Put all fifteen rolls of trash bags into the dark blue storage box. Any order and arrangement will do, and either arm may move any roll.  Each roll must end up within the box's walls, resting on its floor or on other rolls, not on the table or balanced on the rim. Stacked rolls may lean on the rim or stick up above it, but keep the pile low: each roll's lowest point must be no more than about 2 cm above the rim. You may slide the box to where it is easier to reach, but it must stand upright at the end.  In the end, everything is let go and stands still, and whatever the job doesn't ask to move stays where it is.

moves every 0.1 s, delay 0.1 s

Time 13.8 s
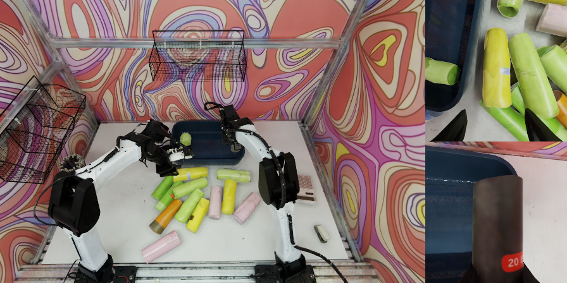C551 R526694409511583554599488499034 L463692371539590521520514403063

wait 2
R498505509501499500490 L508505504497499500500
R497510520502499501490 L516511507494498499500
R495524529503499501490 L526525511490498499505
R495535531504498501490 L531542514485498498505
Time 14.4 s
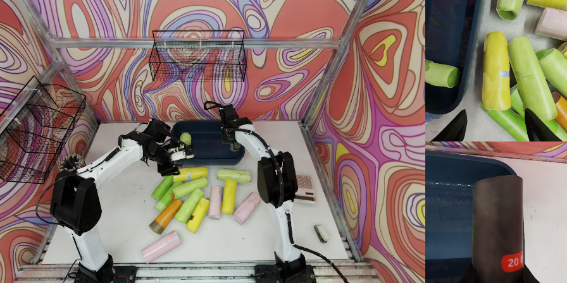C551 R526697414510582556599489498034 L467692372540590519520512403065

R496544518501498500490 L520554513486498498500
R497546508 L508556513490497498500
R498539500499498500490 L499544510495498498500
R498535498 L498537508
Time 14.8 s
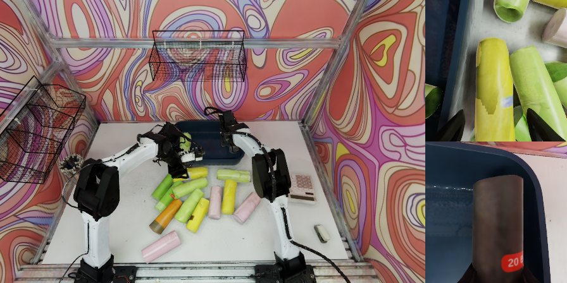C551 R526709418511582556599488498034 L472705374540591509520501402068

R498528499 L495533505
R499524497499498501490 L493532503498499500500
R499517496498499500490 L494526502497499501460
R498511496 L495520503497499501460
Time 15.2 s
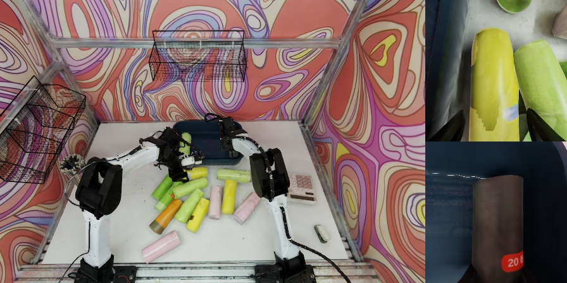C551 R526717418511582556599487499034 L471711374540591509520501402058

R498508495497499500519 L494517501497499502460
R499507494497499500519 L493517497496499502463
R498498484495500500517 L490502491494498503463
R499489473493501499500 L488486484492498504463
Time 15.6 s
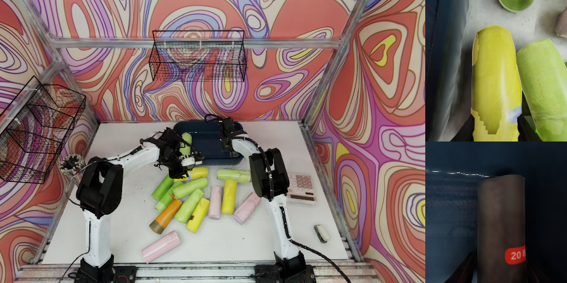C551 R526717418511582556599488499052 L472712375541591509520501402037

R498471459493502498500 L483466481492490506490
R500452448494504498500 L479447478493483508490
R498435439497508501500 L482430490496467507490
R498429434499511504500 L487422503500454506490
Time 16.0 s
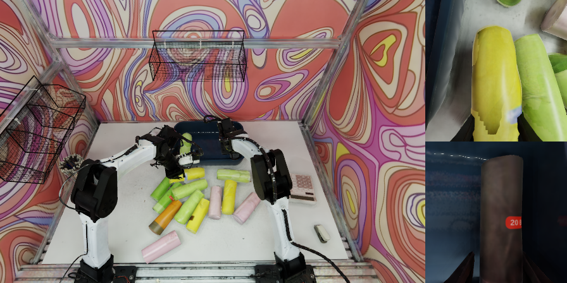C551 R526711409513585551599486497052 L468703370535593507529496404037

R503447422499518508512 L496434521503447503490
R508467412497524509512 L499450531503444501490
R513486404496530510515 L502469544504444497490
R515493404497533510509 L505482555506444494490
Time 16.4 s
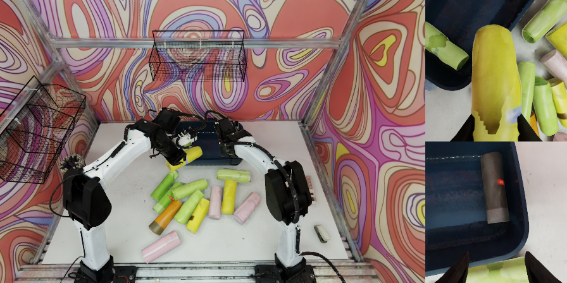C551 R525693384515585551598496479067 L469677377528592529572500430037

R517495405500534509511 L509504562507447490490
R518494407503534508507 L512515565509449487490
R517497409505531507500 L510530558509454487490
R518501410506528506500 L508538552510457487490
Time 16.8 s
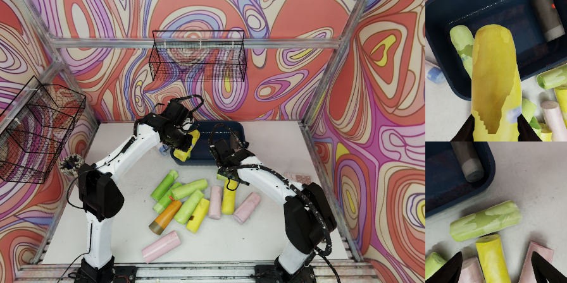C551 R526692360519586547589505455078 L472680389520589541593495465037

R519507416506523505500 L504537541509465489490
R521511423506520503500 L502538531508473492490
R522515443505516501500 L500525525507482495490
R522518459503512500500 L500513521507488497490
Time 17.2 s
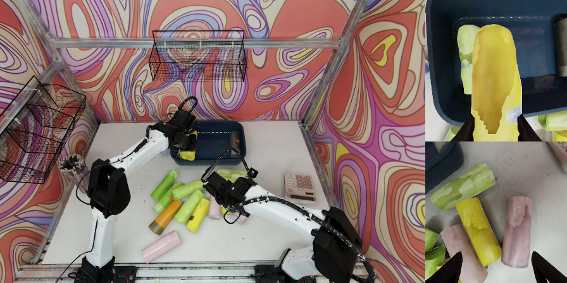C551 R525694335520584550580515442078 L474691396515586548599487493037

R521513478502509498500 L500504519507492498490
R518506487501506497500 L499504517506494500490
R513500493501503497500 L498506514505495501490
R512500493500502496500 L497507512504495502490
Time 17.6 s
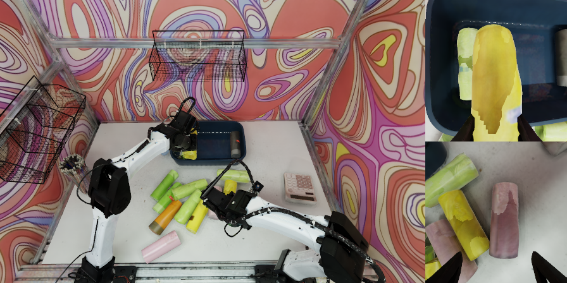C551 R528698328522584550574518436078 L475691398515584552599484498037

R512500493500501496500 L497507510503496502490
R512500493500500496500 L497507506501497502490
R512500493499500496500 L498504503
R510500495499500496500
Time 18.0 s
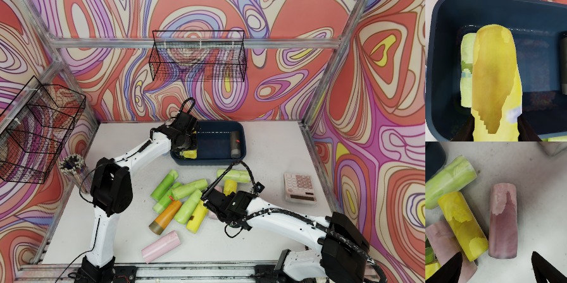C551 R529697328523583550574519435078 L474694401512583554599485501037

R506501497499500497500 L500497501
R503501498 L501497501
L501497501
L501497501
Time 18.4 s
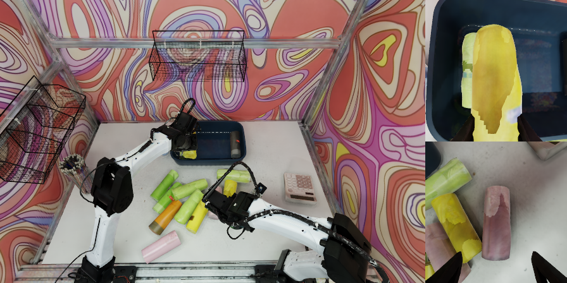C551 R531697327526583550574516435078 L474694401511583554599486502037

L501497501
L501498500
hold
hold
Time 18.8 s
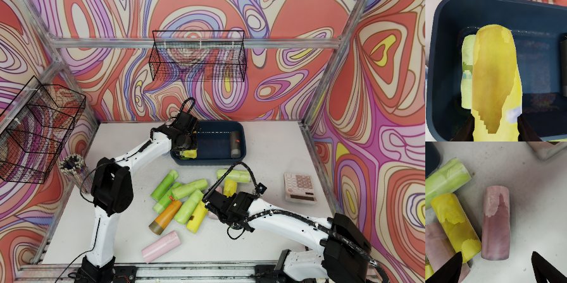C551 R531697327526583550574516435078 L474693401511583555599486502037

hold
R499504511501498502500 L502507509499502500490
R499508522503496504500 L505514520498503501490
R504521532503498505500 L510525533501503498490
R507531539503500505500 L513535537503504497490
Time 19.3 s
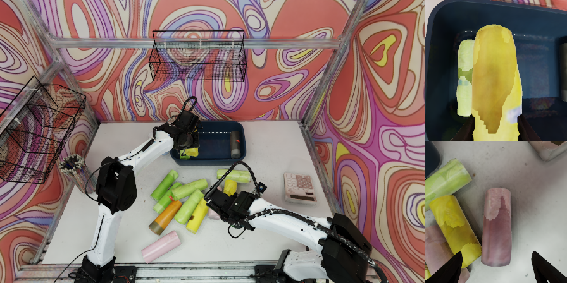C551 R533701330526582550574517435078 L477696407512582556599485501037

R502537531502501505500 L505543523501503498490
R495540521501500504500 L500542513
R489535512500499504500 L498531505501502499490
R488530509500498504500 L498525501500502499490
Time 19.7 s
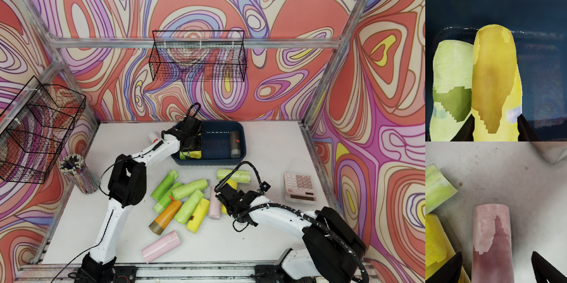C551 R538711336529582549572515432078 L478709411512583554599485500037

R489524507500499504500 L499513502
R492521504499499504500 L497509501500501500490
R494514503499499503460 L496508499499501500519
R495508502499499502460 L496509498498501501519
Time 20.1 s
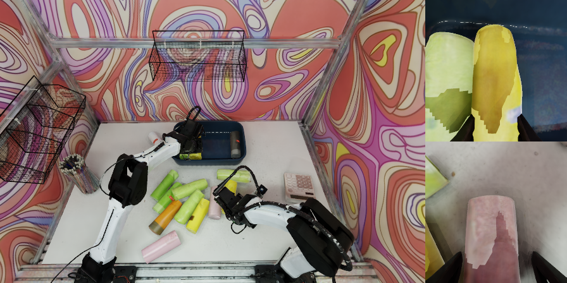C551 R537718336529582549572515432069 L478712411513582555599485500038

R497505500498499501460 L493499487497500502517
R501506497497499500460 L491489475495500503500
R502490495495497498460 L488468462496501503500
R503475493493494497460 L485441455499502502500
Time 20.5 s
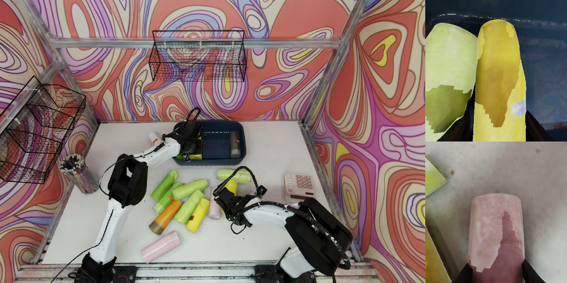C551 R537719337529582549572515432042 L477713408511584553599486501055

R504458509491487498460 L485431443504509499500
R503446528491482501490 L484436434508515498500
R506449551491477501490 L476462420505520501506
R506456563490472500490 L474480416503523503506
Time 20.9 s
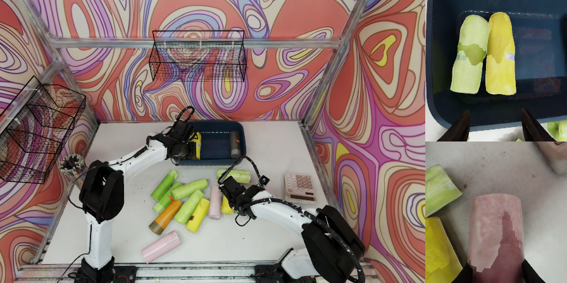C551 R540704344526585546578510438042 L470694387516583554599487491058

R497464571491468499490 L472493413502526504506
R487469576492466499490 L471497411501527505500
R471473578496466499490 L468500408499527506500
R461474579499466499490 L466504405497526507500
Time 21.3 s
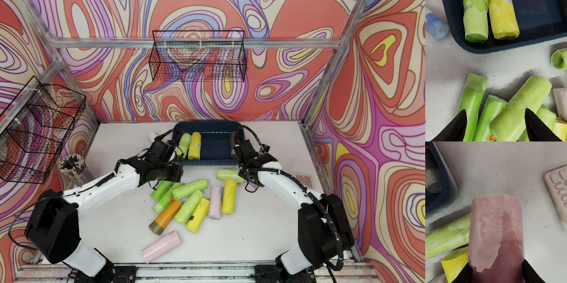C551 R542693368517588544590504457042 L458692359522583551595493470063

R450480576502468499490 L465509405497524506500
R443486574504470499490 L464513405497522506500
R443496568505474499490 L467516413499519505500
R443504564506477500490 L471518420500517504500
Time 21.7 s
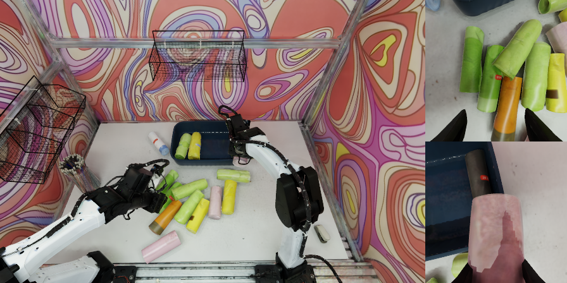C551 R530689390509587549598501480042 L449691335528583549589497454063

R457509551505483501490 L479524438498513504500
R470510542505488502490 L485529453497509504500
R482503528504492503490 L489525473496505504500
R487496520505495504490 L491521484496502504500
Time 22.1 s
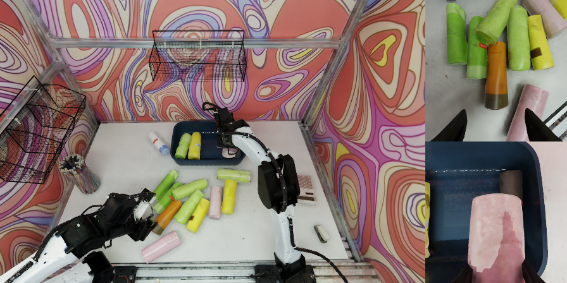C551 R519695404504586550600498495042 L444694316536581546580498440063

R490492515505496504490 L493513493497499503500
R490491514505497505490 L495510495
R491491514505497505490 L494510495
R490491514505497505490 L495510495
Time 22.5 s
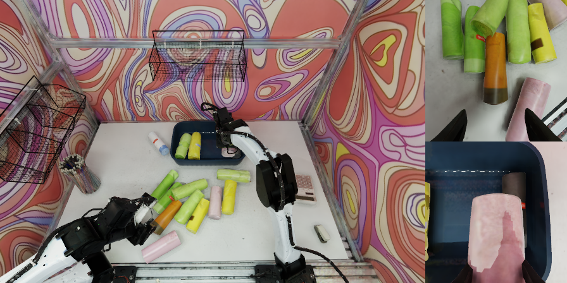C551 R518695404504586551600498496042 L443695315535582546581499441063

R492493512504498504490 L496509495
R494497509503498503490 L497506497
R497501504 L499502498
R498502501
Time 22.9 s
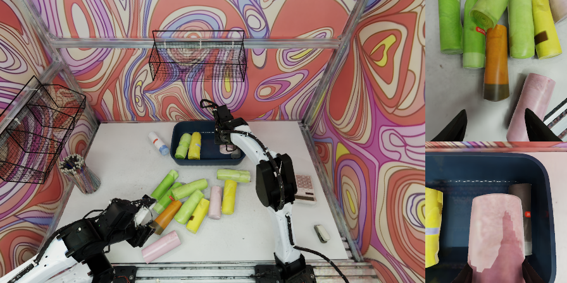C551 R515692407499584554600502499042 L442697314533583545581499441063

R500502500
R501503499
R501503499
R501503498
R501503499
R501503499
R501503499
R501502498
R501502499
R501501499
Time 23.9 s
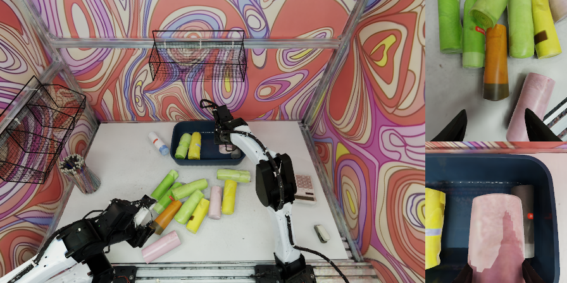C551 R515693407499584554600502499042 L442697314534583545581499441063

hold
hold
R500505510 L513499513503503497505
R499509519501500500490 L525498525506505493505
R496521532503500501490 L534510537507506493506
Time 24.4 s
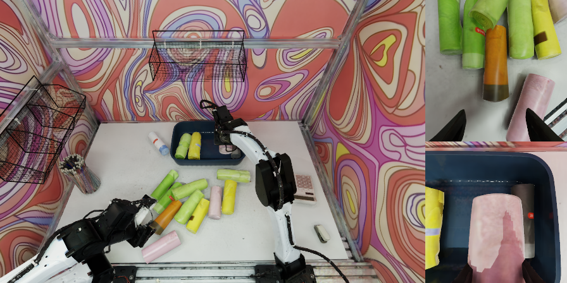C551 R515694408499584554600502499042 L443697315534583545581499441067

R495527539506500502490 L538519544507506494500
R497533530505500502490 L530528535505505495500
R498535519504500501490 L522530525505504495500
R498527510503500501490 L513525515505503494500
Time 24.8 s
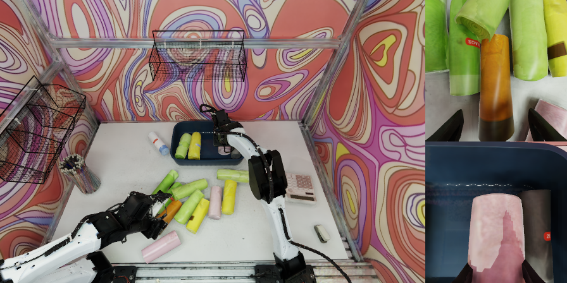C551 R515709416500584554600501498042 L450711324533585542579500439071

R499523505 L510519511505503494500
R499519504 L508515508504503495500
R500517503501500501490 L507514505502503497500
R499509503 L505508504501502498460
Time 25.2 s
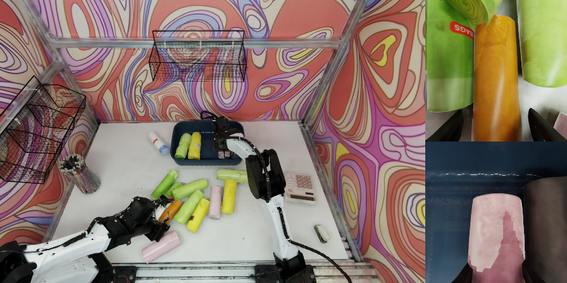C551 R515717416500584554600501498042 L450719324534584543579500439071

R499503502 L504503503501502498460
R500502499499500500519 L501503500499501500460
R501503496498500499519 L498504497498501501465
R503488491495500498517 L494492493495501503466
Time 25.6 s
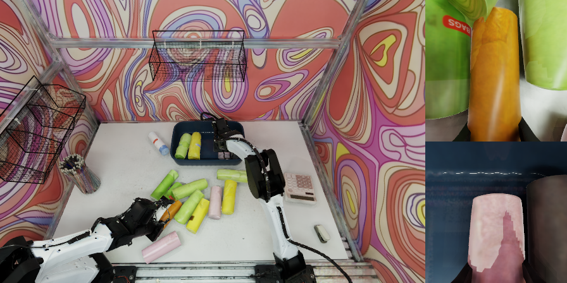C551 R514718417500584555600501498058 L450720325534584543579500439034

R505474486493499497500 L490479488493501505466
R504450484492493497500 L492454490494501504466
R501428484492487497500 L496435495496500502490
R511431468489469495500 L508426515498495497490
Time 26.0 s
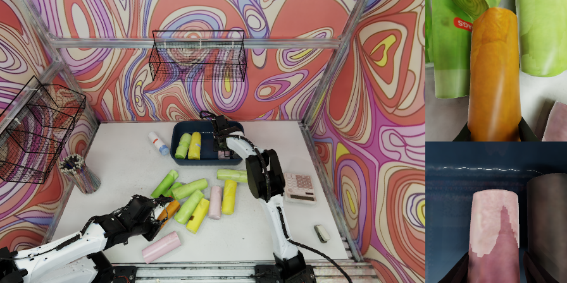C551 R515713415501587550600499501059 L449712323532586541579500439034

R524441451485455494500 L516428530498490494490
R536462437483446493507 L528446557498484490490
R536473437484443496507 L537460578500479486490
R530482440488441501507 L538479587500475486490
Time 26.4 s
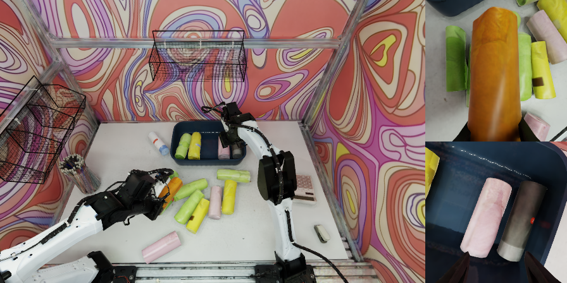C551 R525696404488593535590496543065 L457690338531584545586495450034

R524484443492440506500 L537486589501473486490
R523485444498442511500 L536485589503473485490
R525483445502445514500 L534488591503472486490
R526487442507450517500 L533494587501474487490
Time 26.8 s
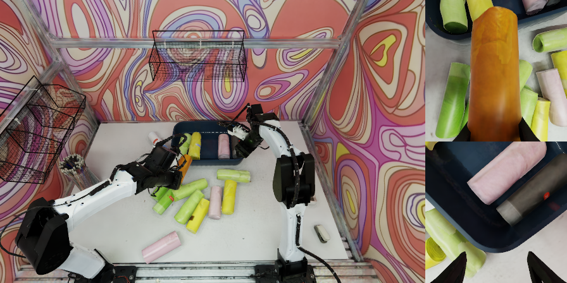C551 R535696392472594518562504578069 L467691360527584548594486470034

R526490442510454519500 L532500584499476489490
R514499449510464517500 L530501578500480490490
R502503461510473515500 L528501574500483492490
R492498476508482512500 L520501558500487494490
